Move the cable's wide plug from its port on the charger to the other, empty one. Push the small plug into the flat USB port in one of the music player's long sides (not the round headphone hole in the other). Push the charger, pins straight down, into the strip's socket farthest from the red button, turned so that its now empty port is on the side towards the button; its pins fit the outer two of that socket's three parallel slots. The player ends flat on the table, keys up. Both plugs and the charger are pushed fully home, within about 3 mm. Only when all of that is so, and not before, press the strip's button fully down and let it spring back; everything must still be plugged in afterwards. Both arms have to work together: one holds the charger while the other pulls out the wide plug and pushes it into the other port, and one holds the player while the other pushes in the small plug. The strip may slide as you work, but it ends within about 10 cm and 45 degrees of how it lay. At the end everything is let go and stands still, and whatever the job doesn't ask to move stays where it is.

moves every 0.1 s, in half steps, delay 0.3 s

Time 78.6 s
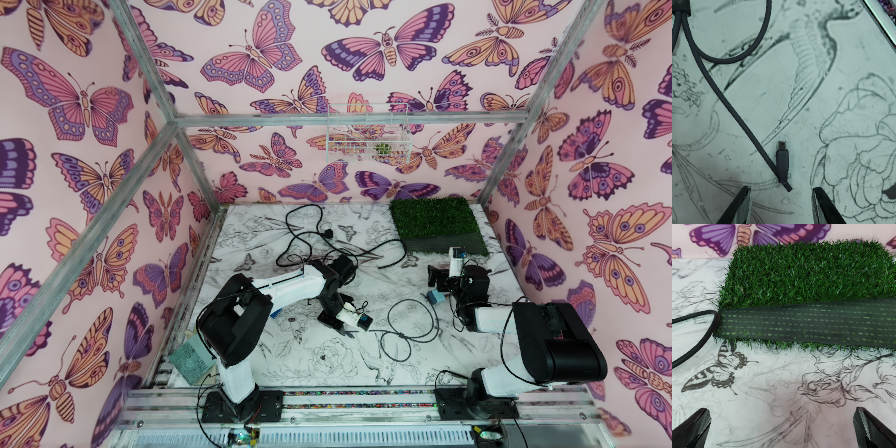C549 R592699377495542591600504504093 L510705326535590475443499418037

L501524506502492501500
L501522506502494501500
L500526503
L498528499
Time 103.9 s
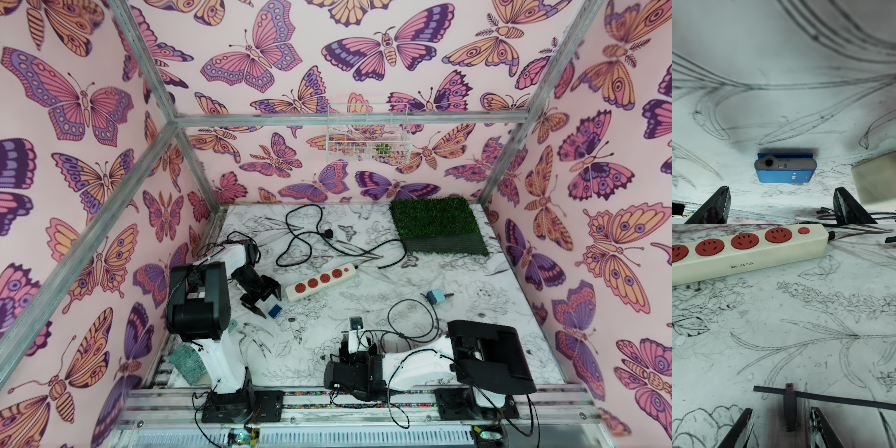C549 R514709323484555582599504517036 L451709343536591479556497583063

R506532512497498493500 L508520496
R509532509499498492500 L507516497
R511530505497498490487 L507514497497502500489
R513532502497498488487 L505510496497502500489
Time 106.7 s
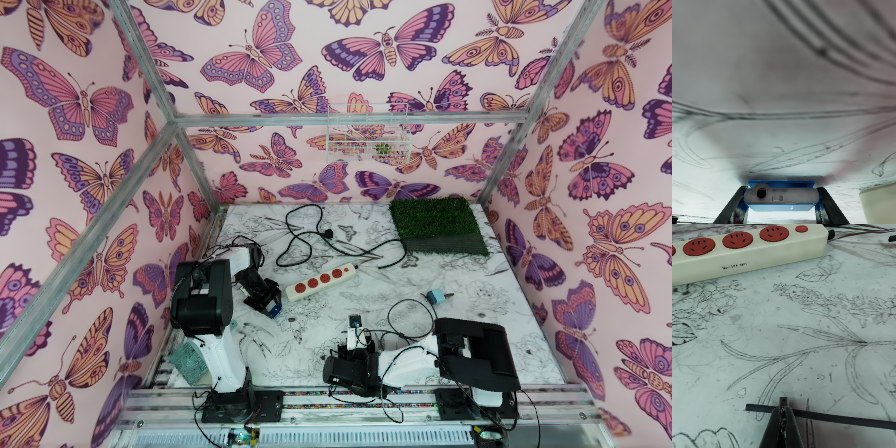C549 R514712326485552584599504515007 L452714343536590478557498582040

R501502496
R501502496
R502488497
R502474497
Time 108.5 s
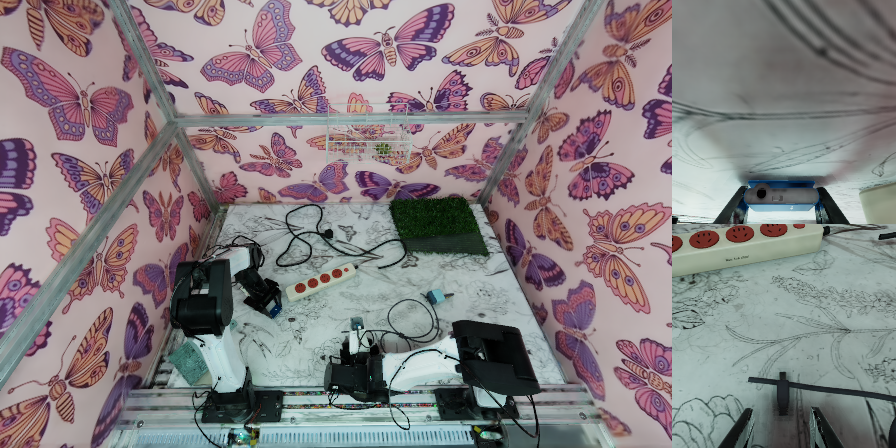C549 R516707321486557581599501516036 L452714343536590478557498582040

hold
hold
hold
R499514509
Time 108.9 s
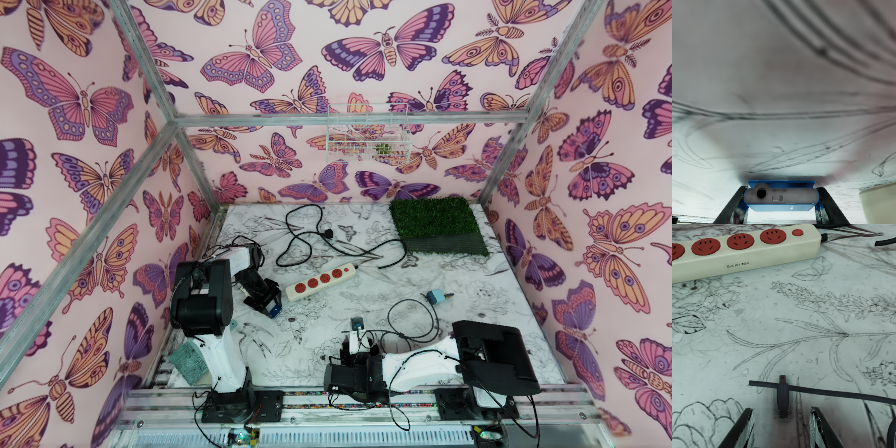C549 R516707321486556582599501516036 L452714343536590478557498582040

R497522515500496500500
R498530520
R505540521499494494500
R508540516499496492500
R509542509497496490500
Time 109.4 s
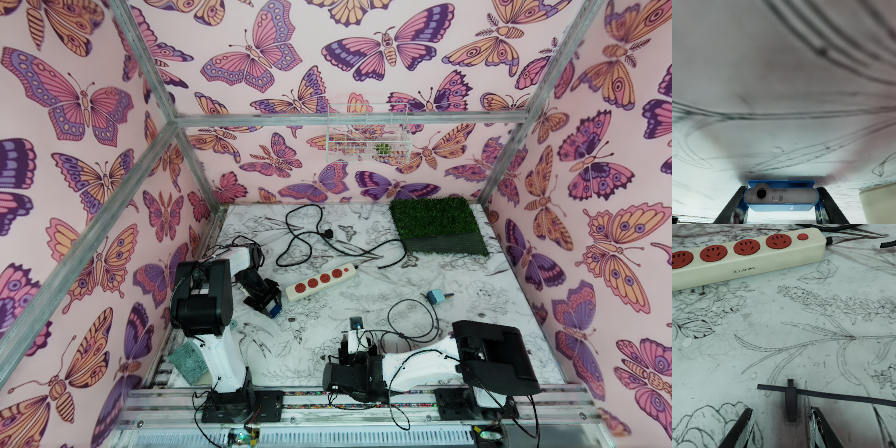C549 R514706322484554582599505516036 L452714343536590478557498582040

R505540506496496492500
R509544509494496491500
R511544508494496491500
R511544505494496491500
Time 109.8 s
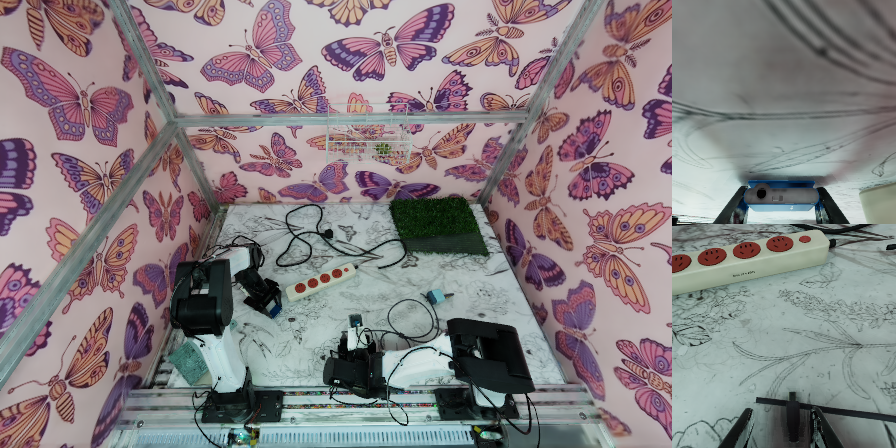C549 R513708325483553583598505517036 L452714343536590478557498582040

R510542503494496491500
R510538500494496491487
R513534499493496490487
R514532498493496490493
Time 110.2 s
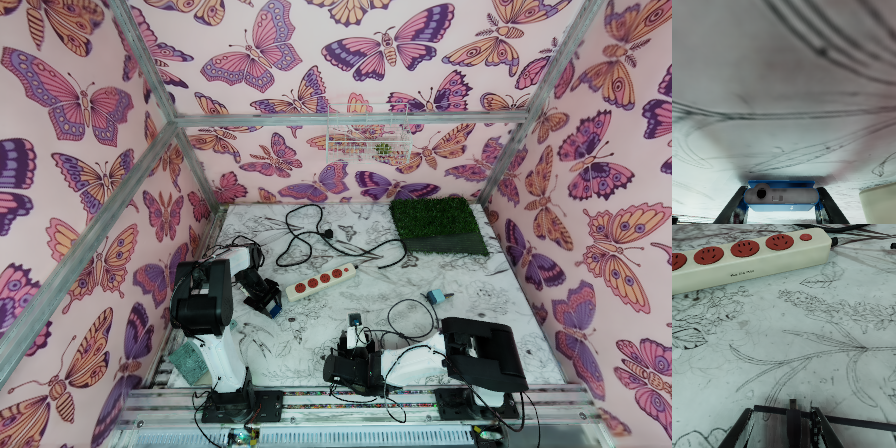C549 R513710326483552583598505517036 L452714343536590478557498582040

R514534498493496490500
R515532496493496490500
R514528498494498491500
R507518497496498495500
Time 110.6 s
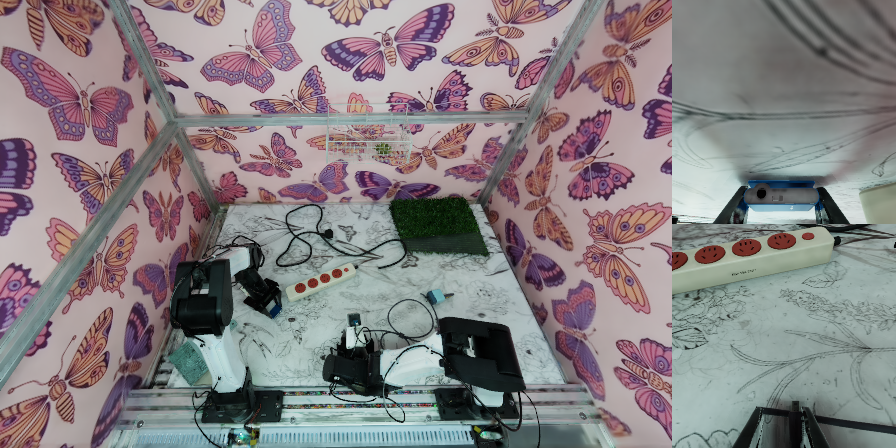C549 R512710327482552583598505517023 L452714343536590478557498582040

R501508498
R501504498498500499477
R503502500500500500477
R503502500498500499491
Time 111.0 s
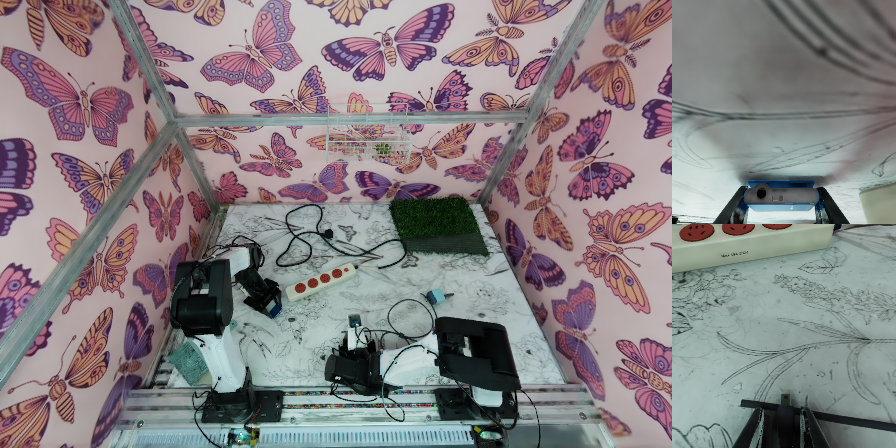C549 R514714326484555582598502518023 L452714343536590478557498582040

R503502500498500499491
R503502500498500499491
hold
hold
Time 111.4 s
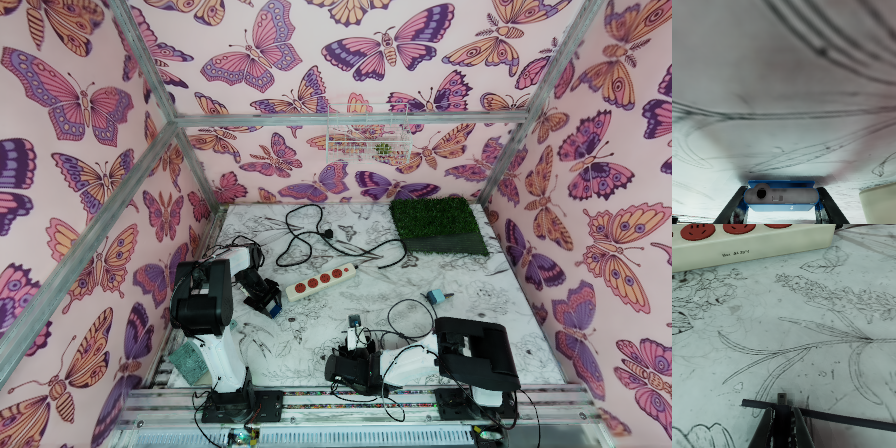C549 R514714326483555582598502519010 L452714343536590478557498582040

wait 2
R503486500 L504482495500504500490
R503468500 L506464492
R504464495 L531452488500516500490
R500460493 L556444491503526500490
R493460493505500506491 L565442495506530499490
R489462492506502509491 L573454498504528498490
R485464489506502512491 L574466500503526500490
R485466487506502512491 L576474504503524500490
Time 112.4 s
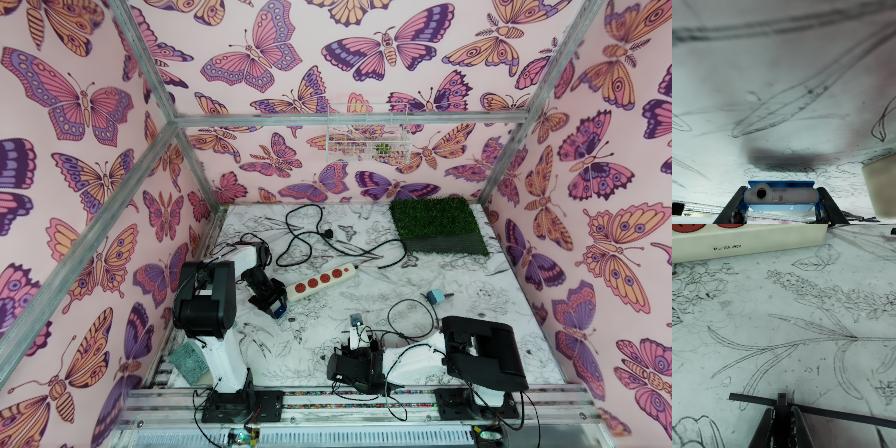C549 R517713326486558580598498519010 L458710341534590473564499577040

R484464488505502514491 L582480500503524500490
R485464489507502515491 L581486494500522500490
R485462489507502515491 L577488492499522502490
R485464489508502513491 L579490490499522502490
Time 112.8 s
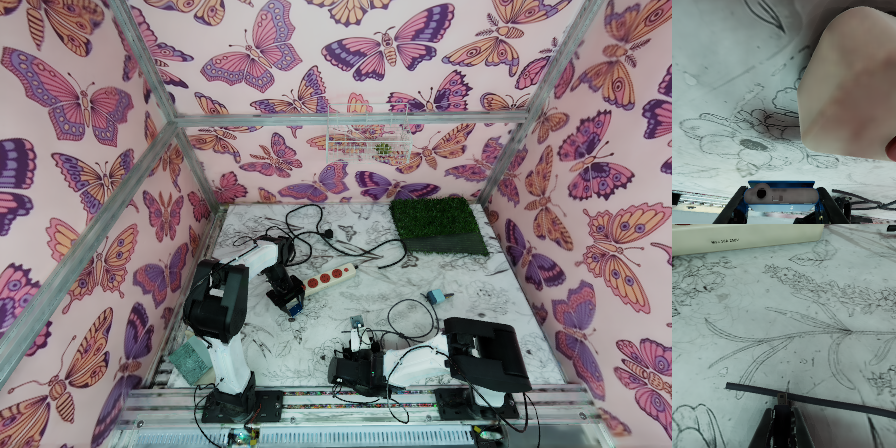C549 R518713324486559580598496519010 L472706341529591470577497564040

R488468489509502511491 L578490488500522500490
R490468490509502511491 L575492485500520500490
R490468490509502511491 L577492482500520500490
R491468491509504511491 L579494483500522500490
